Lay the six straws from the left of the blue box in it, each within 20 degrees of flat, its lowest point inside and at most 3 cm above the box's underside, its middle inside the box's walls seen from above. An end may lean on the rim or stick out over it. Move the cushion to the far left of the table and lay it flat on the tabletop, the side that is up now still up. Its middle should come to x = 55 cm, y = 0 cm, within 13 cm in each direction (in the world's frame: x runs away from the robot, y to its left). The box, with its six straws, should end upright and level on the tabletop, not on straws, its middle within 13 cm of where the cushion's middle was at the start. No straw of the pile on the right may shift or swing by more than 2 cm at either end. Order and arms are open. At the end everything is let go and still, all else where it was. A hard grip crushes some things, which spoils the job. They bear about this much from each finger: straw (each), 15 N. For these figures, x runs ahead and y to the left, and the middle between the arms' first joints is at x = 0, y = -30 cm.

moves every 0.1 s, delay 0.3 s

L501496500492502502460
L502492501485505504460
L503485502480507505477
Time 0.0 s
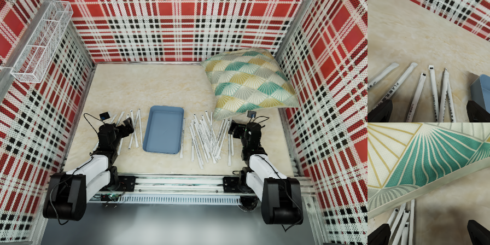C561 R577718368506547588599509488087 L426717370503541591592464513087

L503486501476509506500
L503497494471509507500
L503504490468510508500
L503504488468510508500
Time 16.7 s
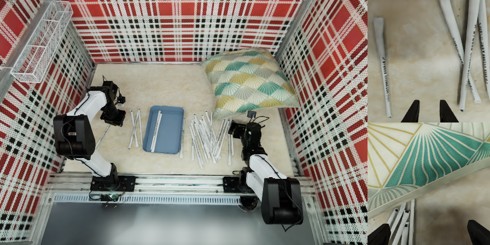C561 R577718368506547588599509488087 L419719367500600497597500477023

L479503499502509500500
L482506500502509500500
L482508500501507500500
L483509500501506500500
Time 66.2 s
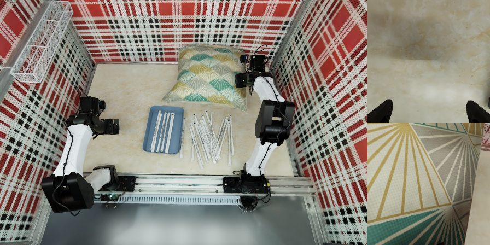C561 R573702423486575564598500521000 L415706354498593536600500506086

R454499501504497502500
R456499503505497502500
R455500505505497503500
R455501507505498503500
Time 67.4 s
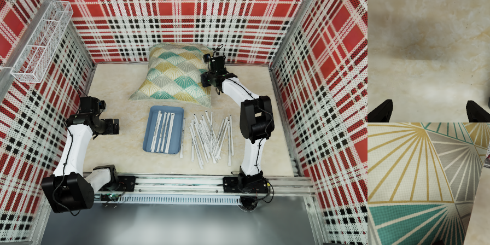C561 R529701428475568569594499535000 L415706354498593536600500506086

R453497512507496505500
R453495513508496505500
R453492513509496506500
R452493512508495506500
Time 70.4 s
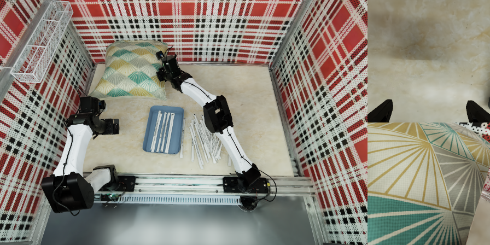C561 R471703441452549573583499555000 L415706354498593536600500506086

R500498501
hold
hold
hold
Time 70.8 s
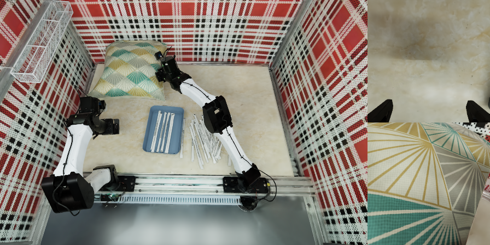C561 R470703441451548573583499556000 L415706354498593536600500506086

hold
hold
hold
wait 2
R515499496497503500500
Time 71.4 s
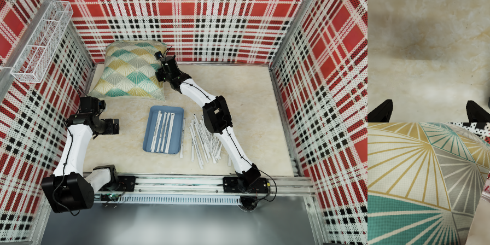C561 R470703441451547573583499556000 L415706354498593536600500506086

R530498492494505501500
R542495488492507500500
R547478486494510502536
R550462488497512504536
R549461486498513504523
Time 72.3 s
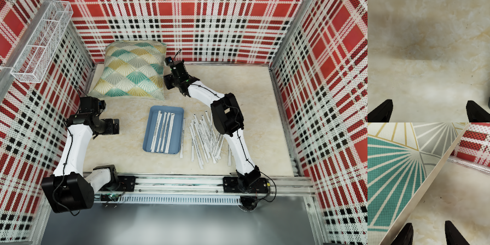C561 R485704429456557569587509549035 L415706354498593536600500506086

R534487466494514500500
R531487464495514500500
R530489460494513499500
R531493459493514498500
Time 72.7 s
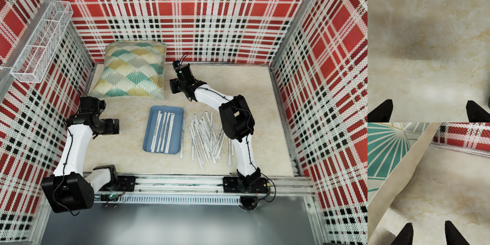C561 R493704418461562568591514539035 L415706354498593536600500506086

R532496460492514498500
R530500458492514497500
R529503457491514497500
R527505456491514497500
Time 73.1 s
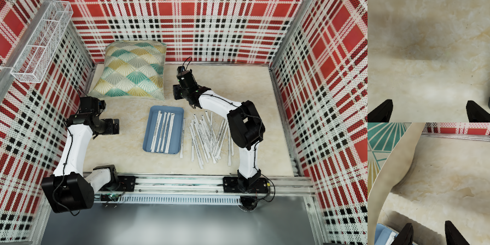C561 R497702406465565567593518531035 L415706354498593536600500506086

R524509456491514497500
R522512456491514496500
R520515458492514496500
R519516458492515496500
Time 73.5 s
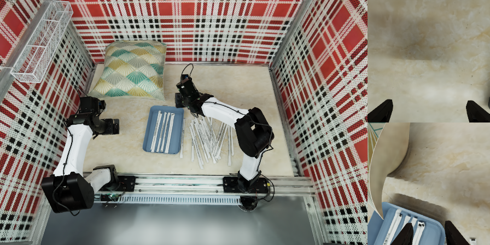C561 R500704392470571564595522521035 L415706354498593536600500506086

R520516459492515496500
R520515460492515496500
R520514461493515496500
R521513464494515495500
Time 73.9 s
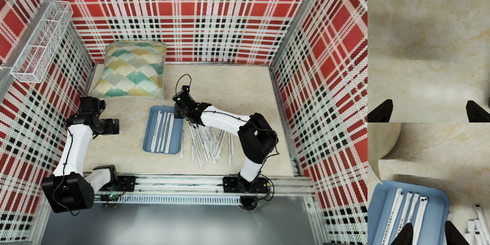C561 R499710378474576559596524512035 L415706354498593536600500506086

R521512468495514495500
R522509474496513495500
R523504484498511494500
R522502488499509494500
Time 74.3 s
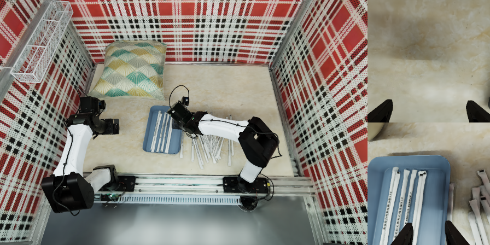C561 R498715366478581554597526502035 L415706354498593536600500506086

R522501489500508494500
R521502488500507494500
R521502489500506493500
R521501491500506493500
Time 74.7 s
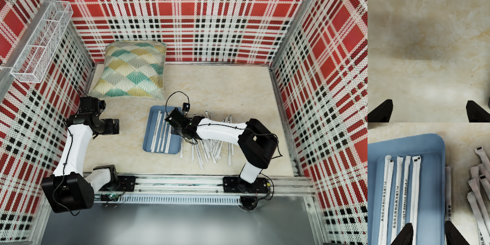C561 R498717361480583552596527495035 L415706354498593536600500506086

R521500492500506493500
R521501492500506493500
R521501492501506493500
R521501495501505493500
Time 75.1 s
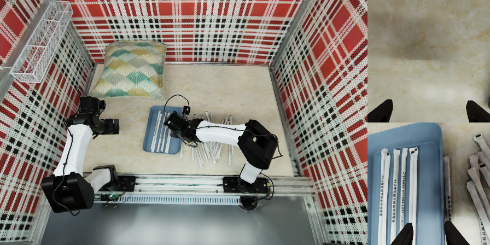C561 R498719357481584550596527492035 L415706354498593536600500506086

R522500497502504492500
R522498500502504492500
R522498500502503492500
R521498500502503492500
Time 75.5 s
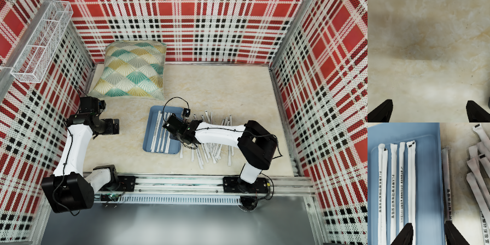C561 R498719355481585550596527489035 L415706354498593536600500506086

R521497501503503492500
R518498501502502493500
R514498500502502495500
R508500500501501497500
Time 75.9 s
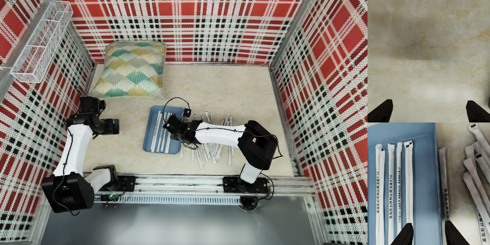C561 R500719355484585550596525488035 L415706354498593536600500506086

R505501500
hold
hold
hold
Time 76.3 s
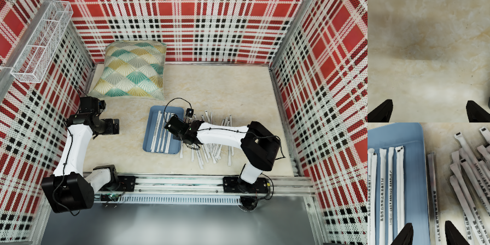C561 R503719355488585552597521487035 L415706354498593536600500506086

R498499501
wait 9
R496509506500499500500
R495516510499498500500
R494521513
R496525512498497498500
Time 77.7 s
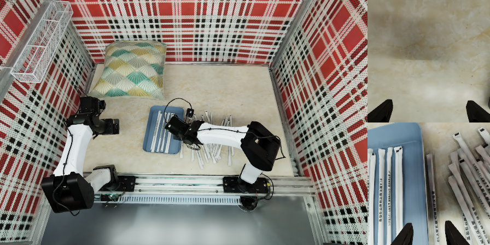C561 R503719355488584552597521487035 L415706354498593536600500506086

R497524509499497498500
R497521507499496499500
R498519505499497498500
R499518505498497498500
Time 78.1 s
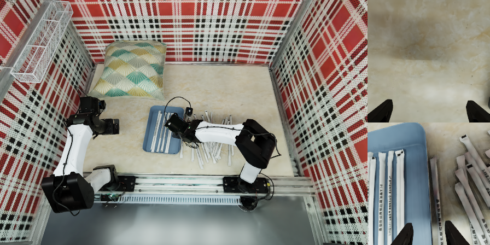C561 R501722359487584552597523488035 L415706354498593536600500506086

R499518504498498498500
R500518504498498498500
R500519503498499498500
R501517502498499497500
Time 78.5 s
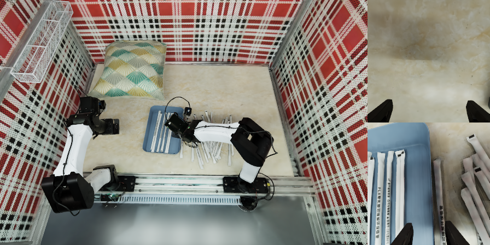C561 R500725361485584553597523490035 L415706354498593536600500506086

R502515500498499497500
R503512499498499497500
R503511499498499497500
R503511499498499497500
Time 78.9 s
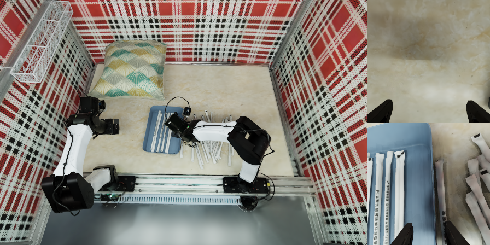C561 R500727362485584553597523490035 L415706354498593536600500506086

R503511499498499497500
R503510499498499498500
R502506499
R501503499
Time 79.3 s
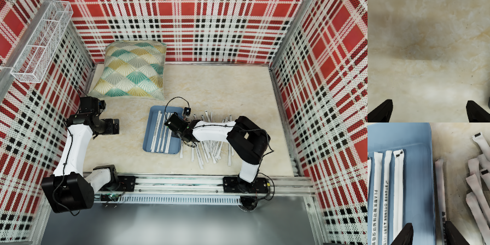C561 R500728362486584552597522490035 L415706354498593536600500506086

hold
hold
R501501500500500500464
R501501500500500500464
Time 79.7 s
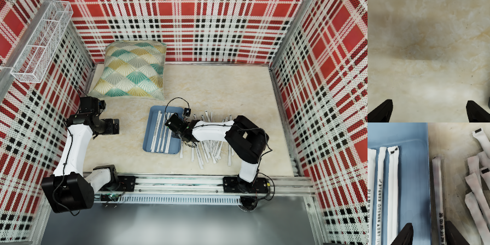C561 R500729362486585551597522490035 L415706354498593536600500506086

R501501500500500500486
R500500500
hold
hold
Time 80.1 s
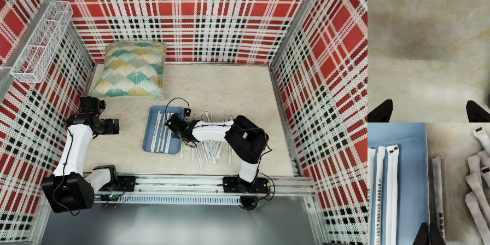C561 R500730362486585551597522490002 L415706354498593536600500506086

R500492498
R500485497
R500474488
R499463479
R499465482
R495470490502501502499
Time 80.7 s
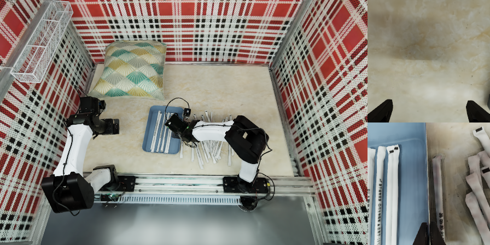C561 R501729361487585551597521490002 L415706354498593536600500506086

R495477500503503503499
R495480503504503503499
R493479504504503504499
R491479505505502505499
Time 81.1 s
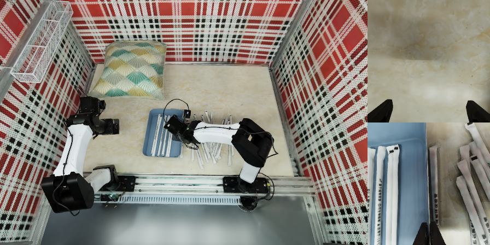C561 R502726356489587547598517492002 L415706354498593536600500506086

R491480505505502505499
R494486503504501504499
R497492502502501502499
R499498501
